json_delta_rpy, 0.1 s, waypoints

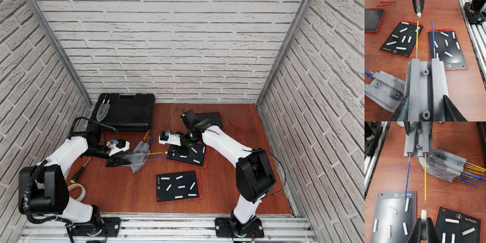R 283 -6 176, -6 69 -72, 100 7 -1, 5. L 255 184 155, 5 -81 -58, -100 -7 1, 42. Camera -134 -58 910, 63 0 -78, 0 -100 1

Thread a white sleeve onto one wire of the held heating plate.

{"right": {"position": {"x": 0.9, "y": 5.5, "z": 0.0}, "rotation": {"roll": 0.0, "pitch": 0.1, "yaw": -0.3}, "grip": 0.00}, "left": {"position": {"x": 0.1, "y": -0.5, "z": -0.3}, "rotation": {"roll": -0.1, "pitch": 0.0, "yaw": -0.3}, "grip": 0.00}}
